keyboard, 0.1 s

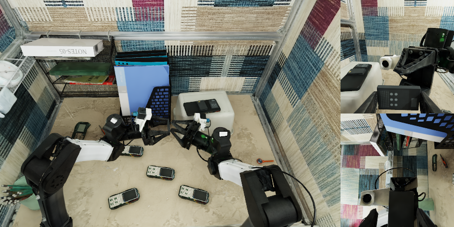R 23 637 463, -87 -7 50, -9 100 -1, 51. L -10 639 463, 99 -10 11, 11 -2 -99, 53. Camera 879, 1 77 64, 100 -1 0

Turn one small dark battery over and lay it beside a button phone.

R> d9 f1 w6 l3 L> a5 f7 s4 k1 q1 j2 x10
